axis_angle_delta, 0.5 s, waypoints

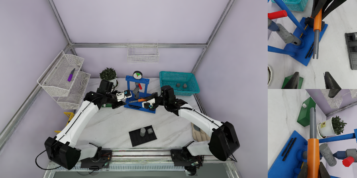R 317 -27 217, 40 80 -46, 62 13 77, 18. L 285 117 251, 36 -60 -71, -93 -25 -25, 40. Camera -117 57 869, 63 -1 -77, -1 -100 0

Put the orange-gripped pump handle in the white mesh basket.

right position: 0.4 2.7 -0.1; rotation: 0.43 -0.81 0.39 6.6; gripper: 0.3
left position: -0.2 0.0 0.0; rotation: -0.49 0.57 -0.65 0.9; gripper: 4.0
